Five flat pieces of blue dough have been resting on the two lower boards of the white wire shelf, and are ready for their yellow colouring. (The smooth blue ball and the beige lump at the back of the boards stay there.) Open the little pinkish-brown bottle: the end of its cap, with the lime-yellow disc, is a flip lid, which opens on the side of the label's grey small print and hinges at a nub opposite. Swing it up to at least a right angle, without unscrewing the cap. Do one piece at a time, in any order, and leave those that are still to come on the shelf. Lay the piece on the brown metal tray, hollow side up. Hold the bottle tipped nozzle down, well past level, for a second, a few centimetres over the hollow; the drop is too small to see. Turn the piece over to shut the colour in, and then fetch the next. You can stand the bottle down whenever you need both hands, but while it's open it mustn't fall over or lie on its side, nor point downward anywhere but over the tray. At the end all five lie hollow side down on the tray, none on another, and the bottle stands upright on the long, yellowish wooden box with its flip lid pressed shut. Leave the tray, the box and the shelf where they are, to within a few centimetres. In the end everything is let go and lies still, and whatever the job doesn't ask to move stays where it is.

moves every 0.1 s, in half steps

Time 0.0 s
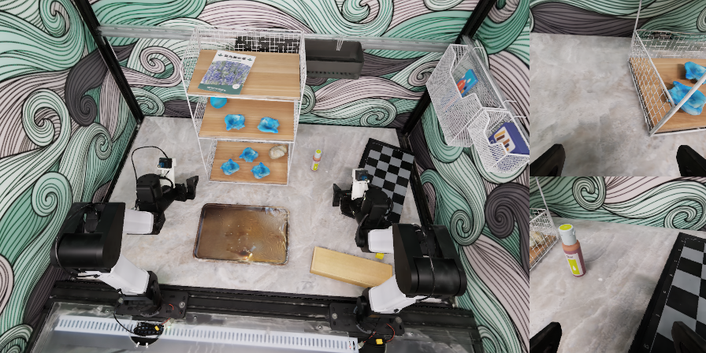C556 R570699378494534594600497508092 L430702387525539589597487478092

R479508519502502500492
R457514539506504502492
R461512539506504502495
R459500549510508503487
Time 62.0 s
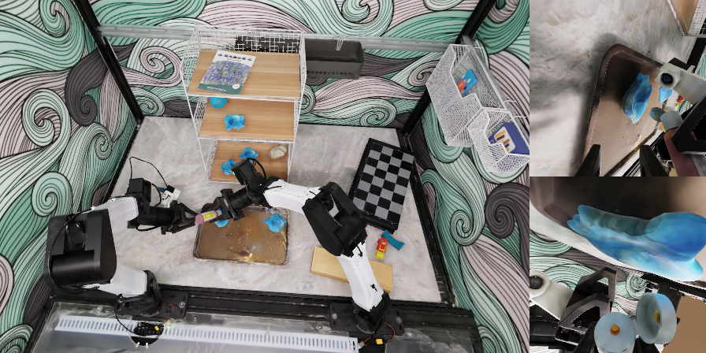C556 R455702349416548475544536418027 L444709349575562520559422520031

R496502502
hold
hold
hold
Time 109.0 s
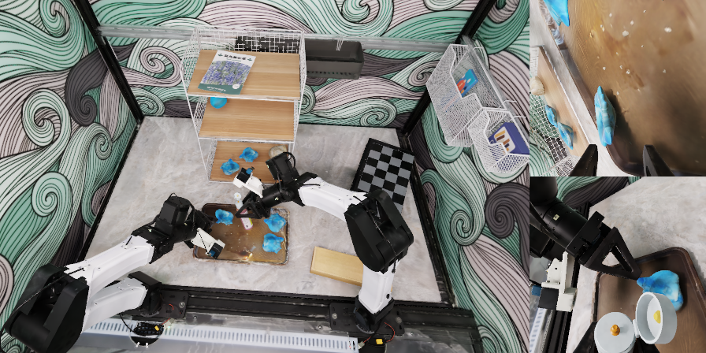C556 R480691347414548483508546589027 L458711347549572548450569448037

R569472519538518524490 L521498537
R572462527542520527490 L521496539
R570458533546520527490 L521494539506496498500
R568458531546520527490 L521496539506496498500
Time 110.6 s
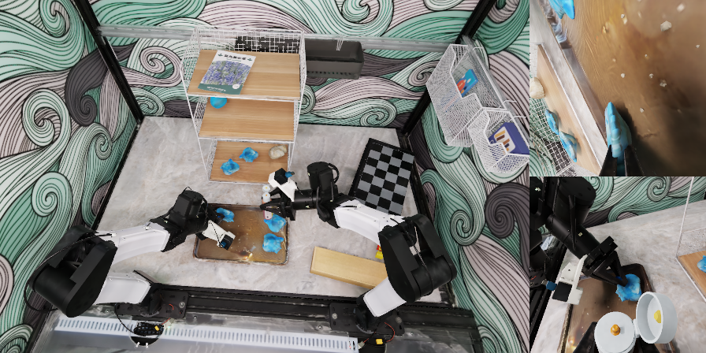C556 R497683351406532509516519597027 L464714354549571550451570448005

R500504502 L496502500
L496498500
L502482506508498493495
L509468511517498485495
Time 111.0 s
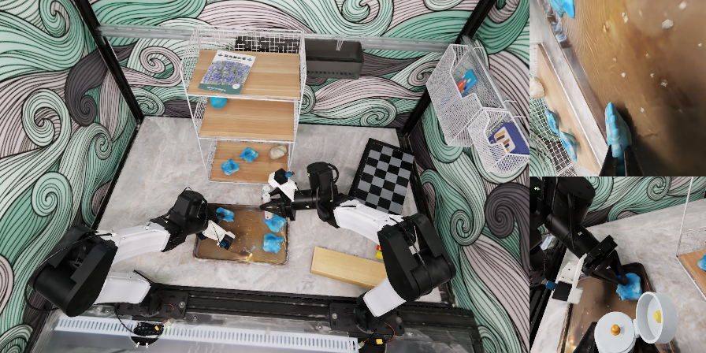C556 R497684351406532509516520597027 L464714354549571551451571449005

L513456515522498476495
L517446521526500474495
L522438525528500472495
L524444522522502476495
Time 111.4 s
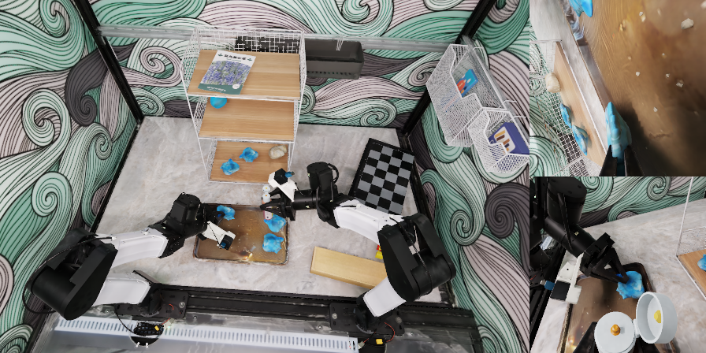C556 R497684351406532509516520597027 L465712355553563557457578454005

L519448519521502479495
L519450517519504481495
L517454513517504481495
L517454513517504481495
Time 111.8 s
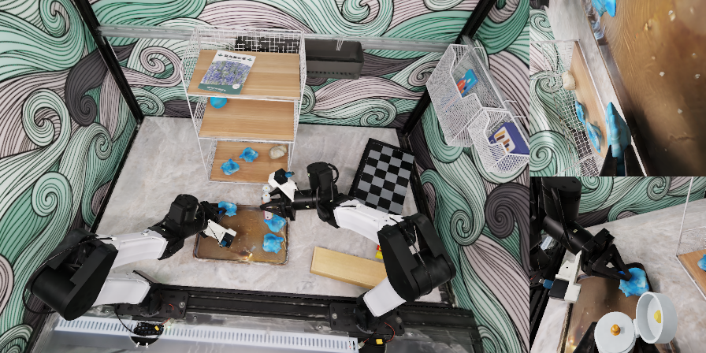C556 R497684351406532509516520597027 L467708357556556561462583460005

L517454513517502479495
L515458511515502481495
L513464509513502485495
L511472507509504489495
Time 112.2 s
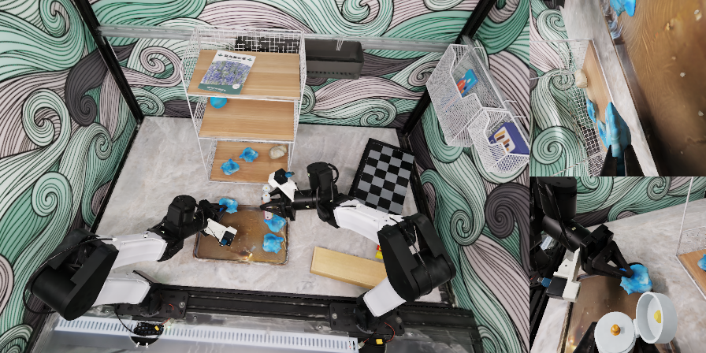C556 R497684351406532509516520597027 L468705358559549564466587464005

L508476505507504491495
L508480503505504492495
L506484502503502492495
L506486502504502494495
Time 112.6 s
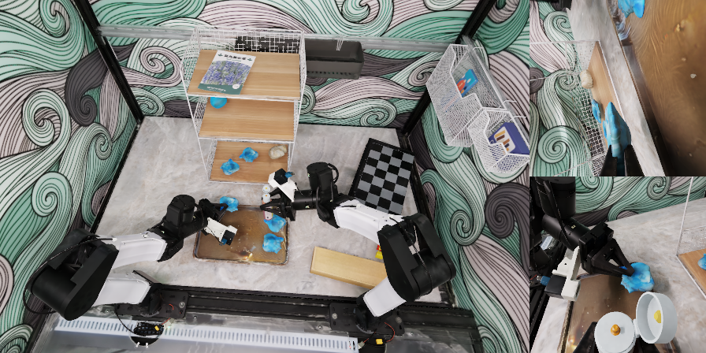C556 R497684351406532509516520597027 L468704359560547564467588466005

L504490502
L502492502
L500494502
hold
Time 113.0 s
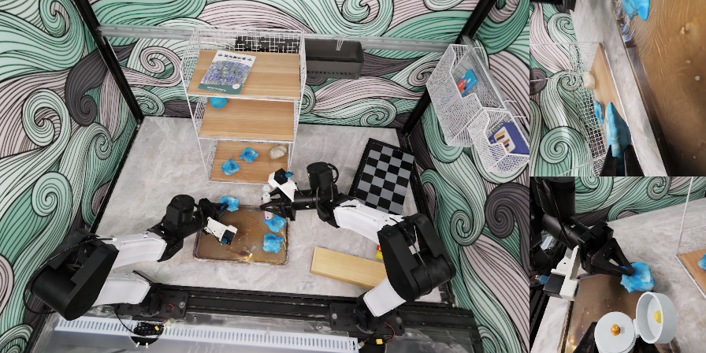C556 R497684351406532509516520597027 L469703359562546564469589467005

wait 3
L500498500470478470495
L500498500442458438495
L500500500416442413495
L500502500403432400495
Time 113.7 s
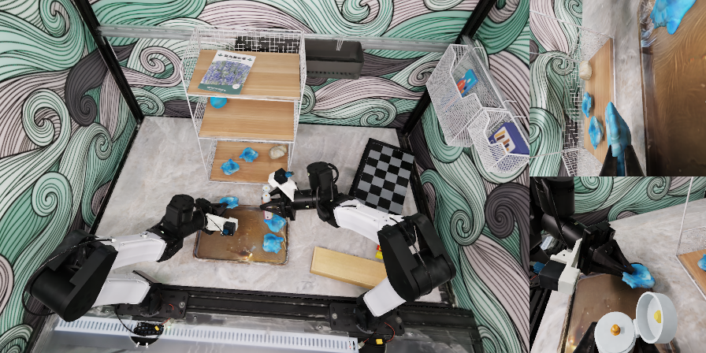C556 R497684351406532509516520597027 L469702359562545564501581442005

L500502500397428395495
L500502500394426391495
L500502500392426389495
L500502500392424389495
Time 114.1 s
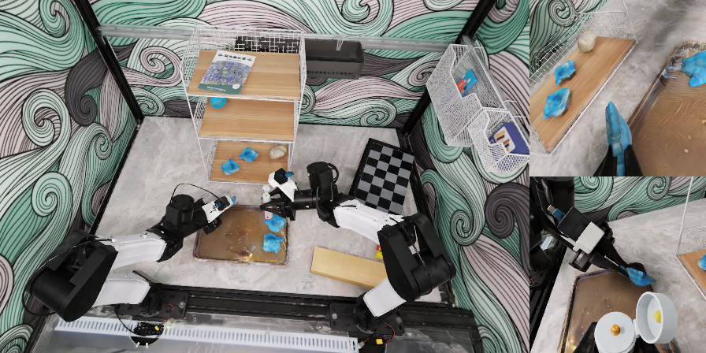C556 R497684351406532509516520597027 L469702359562545564558530424005

L500502500392424389495
L500502500392424389495
L500504500392424389495
L500504500392424389495
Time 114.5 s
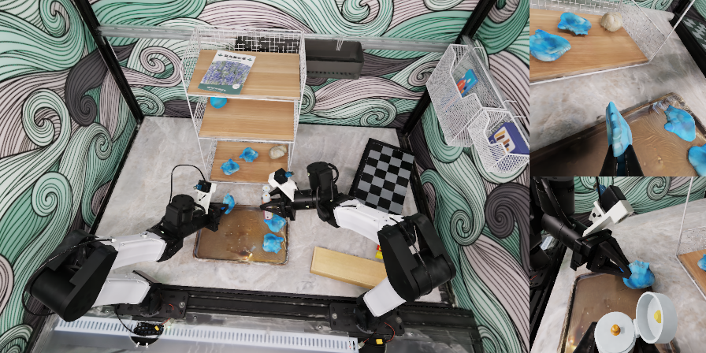C556 R497684351406532509516520597027 L468702359562545564578457455005

L507506483410456416495
L516506467430490441495
L521510450447516459496
L526512440454530469496
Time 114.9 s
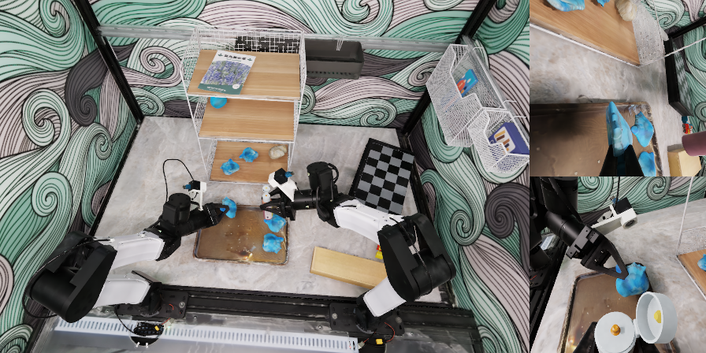C556 R497684351406532509516520597027 L470702356570545555562423483005

L532512434458538475496
L531512430462544476496
L533512430462544476496
L531512432464546474496
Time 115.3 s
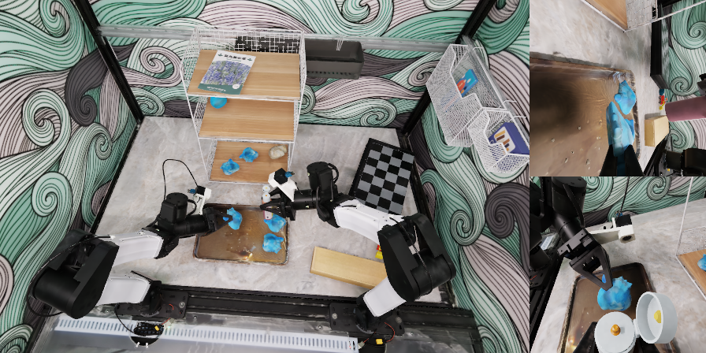C556 R497684351406532509516520597027 L473704346584543534549413488005

L534508434464546474496
L532504436466546474496
L532502438468546472496
L530506438470544472496
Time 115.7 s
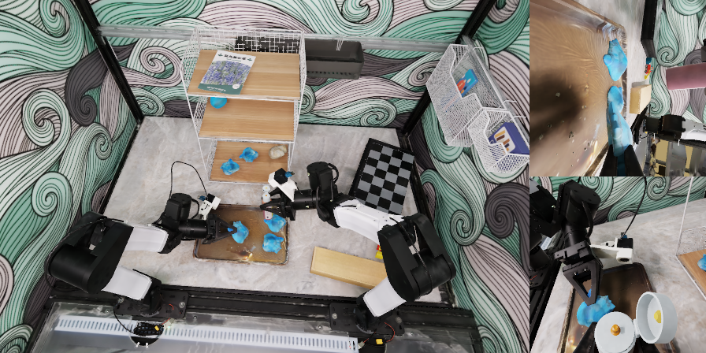C556 R497684351406532509516520597027 L478707337593536508536407497005

L521520454478534477496
L516526471489524483496
L511516485497516488522
L509504491503510492522
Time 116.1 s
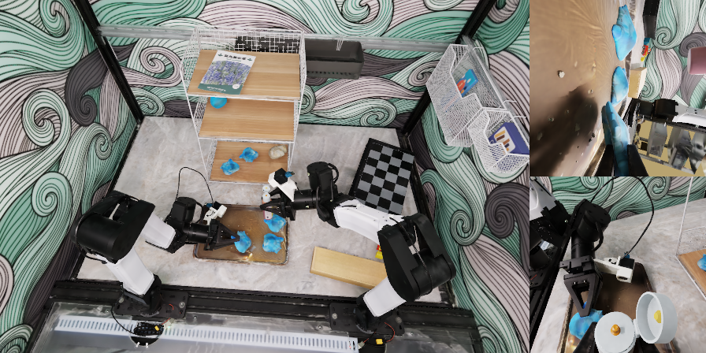C556 R497684351406532509516520597027 L479711333596529496529404503018

L506496494506506494516
L504500494502506496500
L501506492
L501510488496504500500
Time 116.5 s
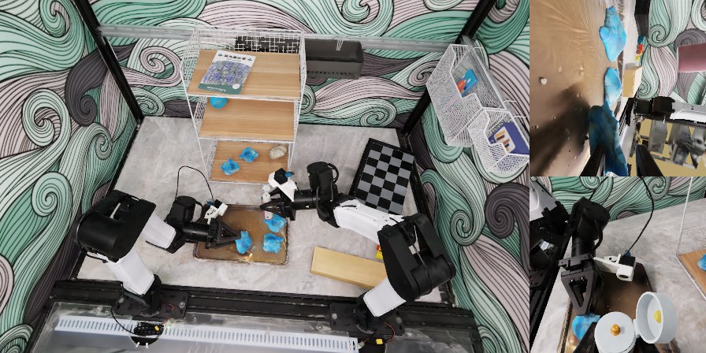C556 R497684351406532509516520597027 L480710334596527495527404500026

L495514492497504510500
L488516497499502520500
L472514498502502530500
L458512501502500536500
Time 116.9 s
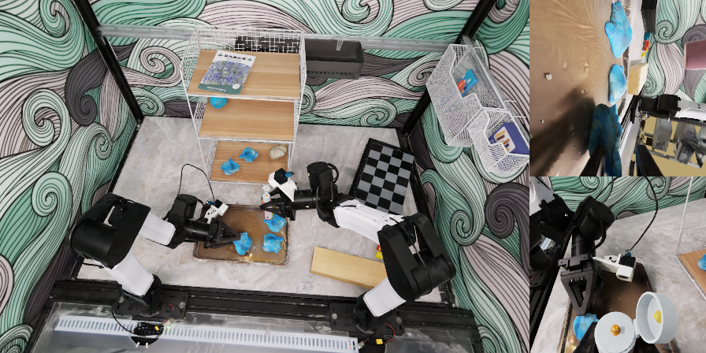C556 R497684351406532509516520597027 L479710333595531493531405499026

L442506498510502533500
L431500489516508531500
L442504502520502535500
L461510521525496538500
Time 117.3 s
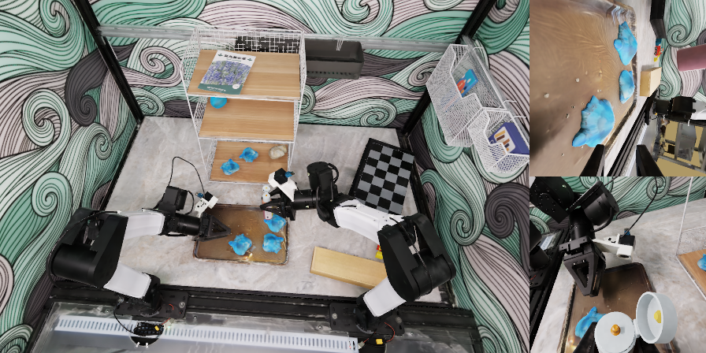C556 R497684351406532509516520597027 L471707338590544499544411488026

L474516538527488542500
L478518556529482544500
L479514570531478546500
L479508582535474546500
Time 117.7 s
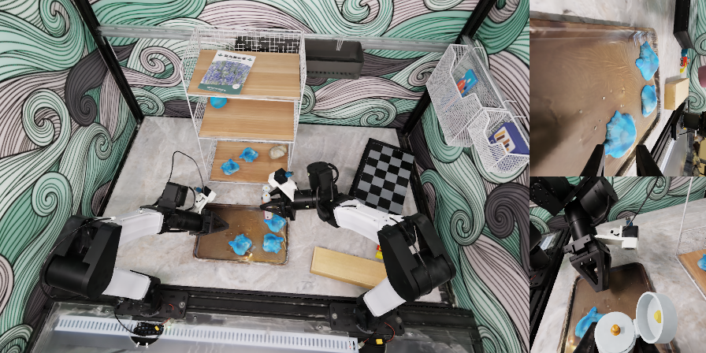C556 R497684351406532509516520597027 L468709343581557509558421481026

L478504588537470544500
L478500592539470543500
L476498594541468543500
L477494598543468543500
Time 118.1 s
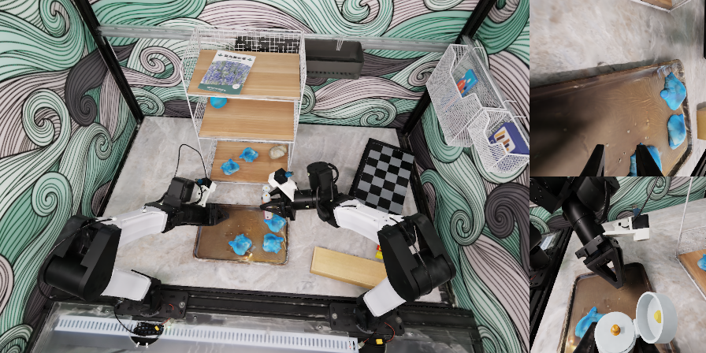C556 R497684351406532509516520597027 L467711353567569527574437476026

L475494600543468543505
L473498602541466541505
L471498604541466541500
L473496604543466541500
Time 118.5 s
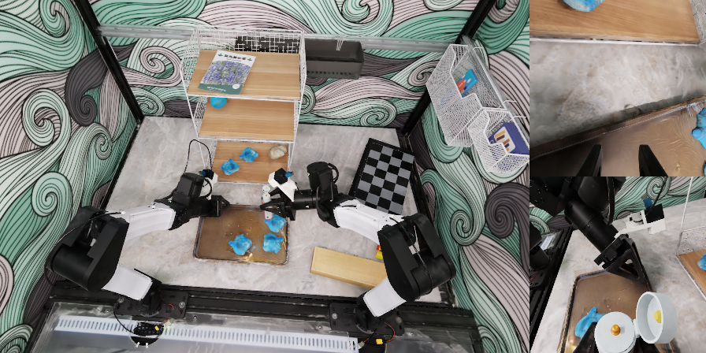C556 R497684351406532509516520597027 L465712366547573549588459476030

L475492608545466541500
L479488608545468541500
L480484588536474532500
L483484577532478526500
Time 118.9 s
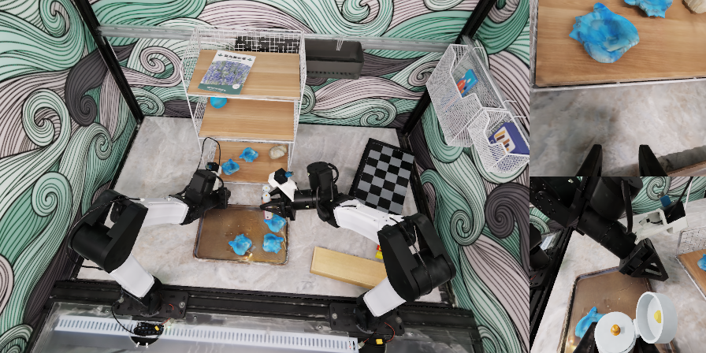C556 R497684351406532509516520597027 L464714378530571564595477481030

L484486567526482522500
L490492563521486521500
L494492553519488517500
L495490544517488515500
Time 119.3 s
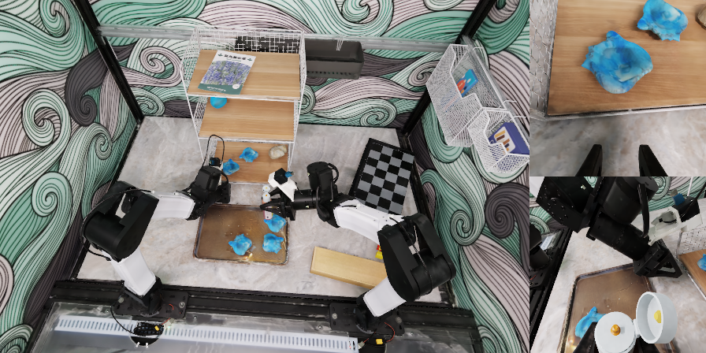C556 R497684351406532509516520597027 L464715385522568570597484484030

L497488538515490513500
L496488536515490513500
L494490532513492513500
L494492530513492513500
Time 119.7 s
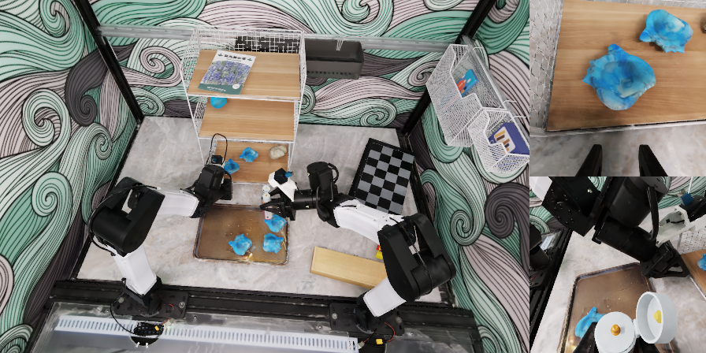C556 R497684351406532509516520597027 L464715389519566573598488485030

L494494528511492511500
L496492524511492509500
L495490518509494507500
L495488514509494507500
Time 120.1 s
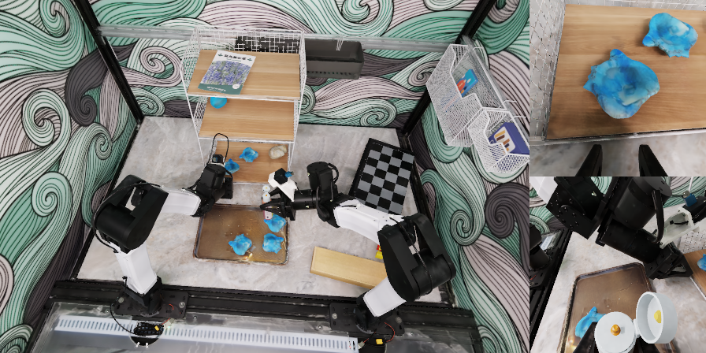C556 R497684351406532509516520597027 L464715391517565574598490486030

L495488512507494508500
L495490512507494508500
L495490512507494508500
L495494508504496506500
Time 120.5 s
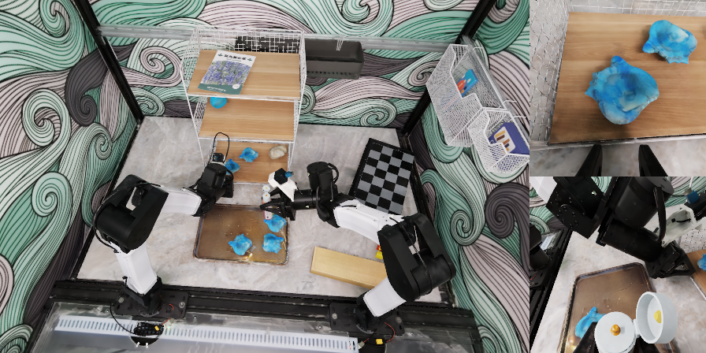C556 R497684351406532509516520597027 L464714392515564576599492487030

L494498504
L496500502
hold
hold
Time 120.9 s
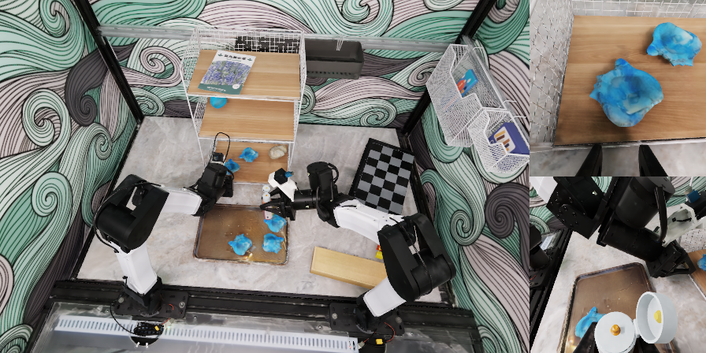C556 R497684351406532509516520597027 L463714392513563576599494488030

hold
hold
L500500500506530536500
L500500500513560573500
L500500500519584603500
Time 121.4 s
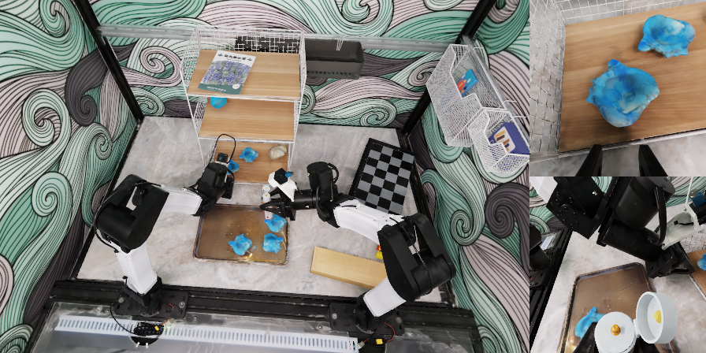C556 R497684351406532509516520597027 L463714392513563576596512473030

L500500500522596619500
L500500500523602627500
L500500500525604629500
L500500500525606631500
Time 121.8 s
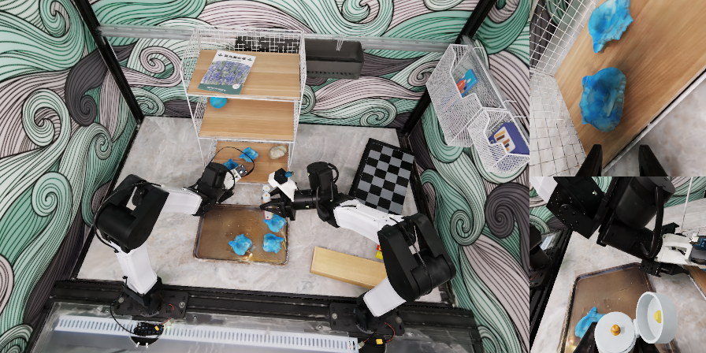C556 R497684351406532509516520597027 L464714393513563576558557442030

L500500500525606633500
L505498512518576595500
L509494521510548559500
L512494529504524528500
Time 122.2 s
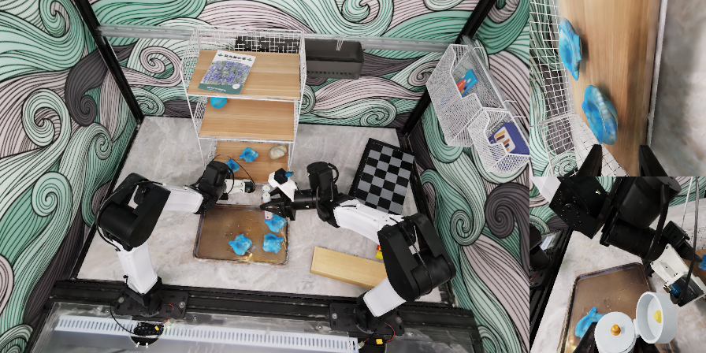C556 R497684351406532509516520597027 L465713395514562577494578438030

L508496528501512514500
L501508520497506508500
L499516514492504505500
L499516514492502503500
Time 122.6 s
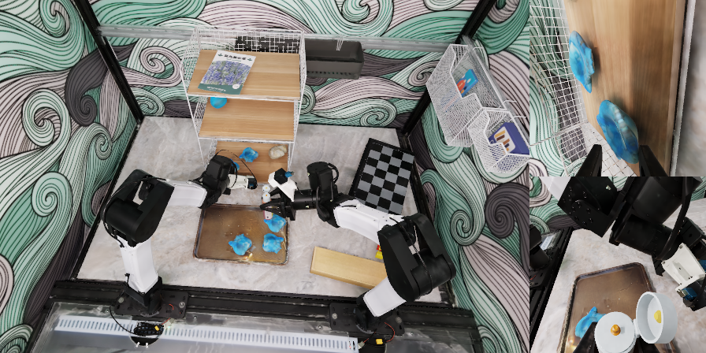C556 R497684351406532509516520597027 L467712400514561578488579440030

L497512516494500500500
L495510518
L495510518494500498500
L492516507494500498483
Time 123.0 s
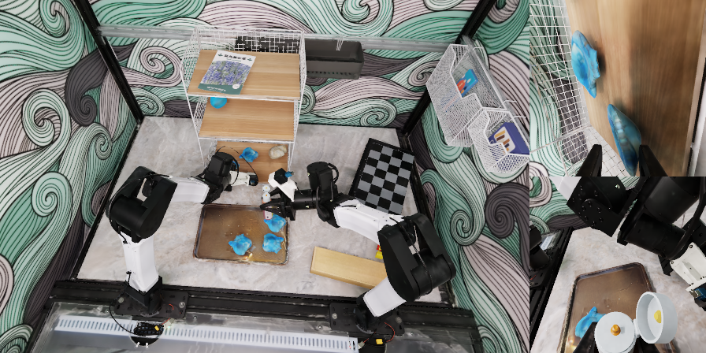C556 R497684351406532509516520597027 L468712403513561578488579441027

L492522495494500498483
L493524488492502499491
L493524488494502498500
L493522488494502498486
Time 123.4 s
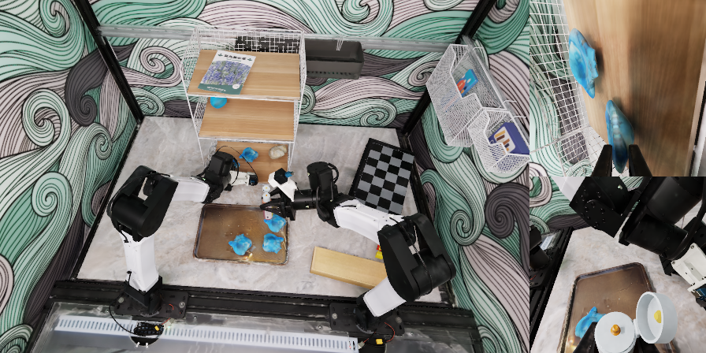C556 R497684351406532509516520597027 L468713404513561578487579440009

L493520488494500498486
L495518488494500496500
L493518488494500496500
L493518488494500496500
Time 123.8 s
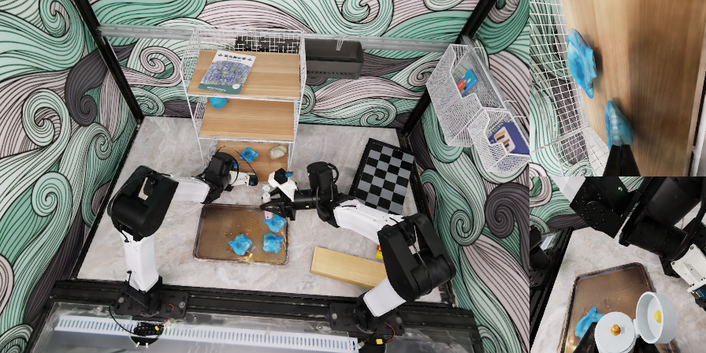C556 R497684351406532509516520597027 L468713403513561578487579440001

L495516488494500496500
L495512488494500498499
L495508490494500498499
L495486484508500497499
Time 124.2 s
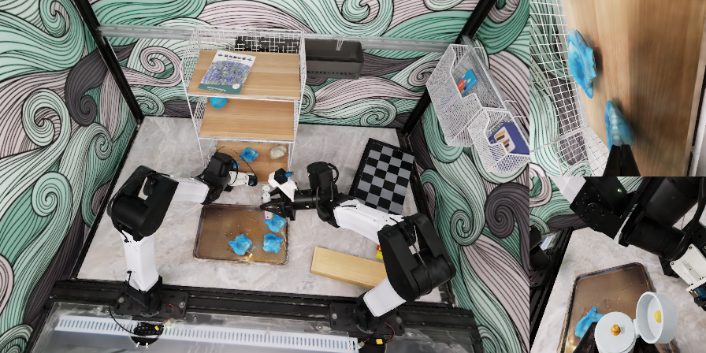C556 R497684351406532509516520597027 L467713403514561578488580441001

L495466480524500494499
L495466482522500497499
L495468492516500499499
L500468504512500499499
